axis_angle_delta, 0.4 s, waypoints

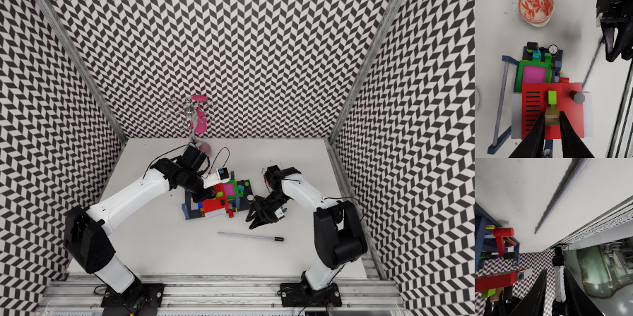R 209 -103 122, -34 65 -68, -93 -36 11, 26. L 305 38 167, 17 -45 -88, -95 -30 -3, 20. Camera -107 -60 880, 63 0 -77, 0 -100 -1

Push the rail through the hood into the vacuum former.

right position: -0.6 -5.1 -1.6; rotation: -0.78 -0.30 -0.54 16.7; gripper: 2.7
left position: 4.2 1.3 -1.8; rotation: -0.13 0.22 -0.97 8.0; gripper: 0.7
